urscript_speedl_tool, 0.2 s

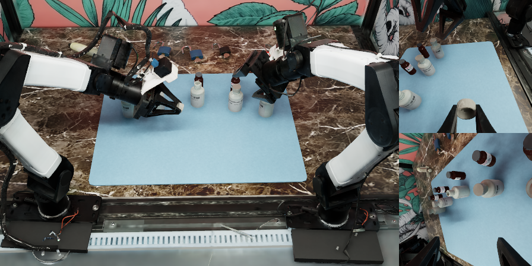R 116 715 857, -55 70 45, 67 70 -25, 69. L -55 727 787, 89 46 2, -1 6 -100, 22. Camera 862, 0 72 69, 100 0 0

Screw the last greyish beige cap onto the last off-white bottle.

speedl(in_tool([-0.096, -0.081, -0.025, 1.11, 0.08, -0.60]), a=5) # right
rq_move(57) # right
speedl(in_tool([0.053, -0.087, -0.032, 0.12, 0.85, 1.18]), a=5) # left
rq_move(255) # left
